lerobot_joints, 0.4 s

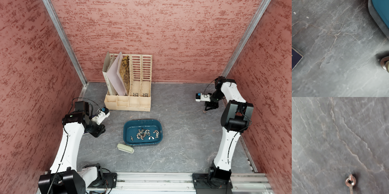R joints -12 129 114 -74 -11 -88, 437 -367 84, 4 17 -98, 97 -24 0, 32. L joints 10 64 55 -65 15 42, 226 299 159, 31 -22 -93, -56 -83 1, 31. Camera -135 51 896, 63 0 -78, 1 -100 0
{"right_j1.pos": -12.0, "right_j2.pos": 129.3, "right_j3.pos": 113.6, "right_j4.pos": -74.0, "right_j5.pos": -10.9, "right_j6.pos": -88.1, "right_grip.pos": 36, "left_j1.pos": 10.3, "left_j2.pos": 64.2, "left_j3.pos": 55.3, "left_j4.pos": -64.9, "left_j5.pos": 15.4, "left_j6.pos": 41.8, "left_grip.pos": 35}

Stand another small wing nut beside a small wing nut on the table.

{"right_j1.pos": 6.3, "right_j2.pos": 106.9, "right_j3.pos": 83.7, "right_j4.pos": -58.3, "right_j5.pos": -6.6, "right_j6.pos": -69.7, "right_grip.pos": 37, "left_j1.pos": 10.3, "left_j2.pos": 64.2, "left_j3.pos": 55.3, "left_j4.pos": -64.9, "left_j5.pos": 15.4, "left_j6.pos": 41.8, "left_grip.pos": 34}
